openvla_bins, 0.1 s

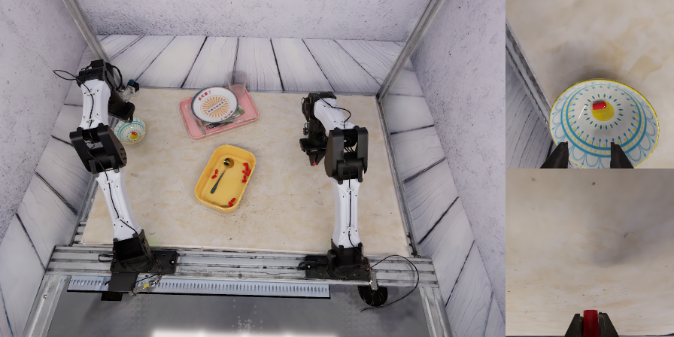R 226 -25 1046, 6 77 64, 99 -12 5, 11. L -476 -190 1065, -6 31 95, 91 42 -8, 30. Camera 951, 1 -48 -87

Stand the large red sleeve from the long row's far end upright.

128 129 131 128 128 128 21 128 128 128 128 128 128 91
